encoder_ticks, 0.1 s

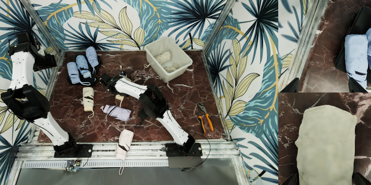R joints 51 141 117 -54 27 65, 384 51 16, 45 -15 -88, -29 -96 1, 82. L joints 20 111 110 -64 1 0, 439 462 201, 40 15 -91, 34 -94 0, 71. Camera -98 -43 881, 47 -2 -88, -1 -100 1
2627,3655,3375,1432,2358,2788,82,2274,3307,3302,1324,2055,2045,71

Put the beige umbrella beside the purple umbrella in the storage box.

2627,3655,3374,1432,2358,2788,78,2274,3307,3302,1324,2055,2045,72
